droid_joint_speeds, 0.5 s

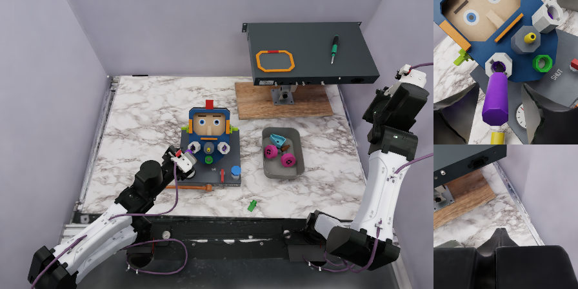R joints -24 63 80 -37 3 1, 303 -442 358, 83 -41 -37, -44 -90 0, 0. L joints -39 35 17 8 -1 23, 237 140 175, 78 -60 -18, -62 -68 -39, 54. Camera -164 42 956, 49 -1 -87, -1 -100 1

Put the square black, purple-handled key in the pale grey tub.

[0.00, 0.00, 0.00, 0.00, 0.00, 0.00, 1.00, 0.00, -0.01, 0.00, 0.00, 0.00, 0.00, 0.90]
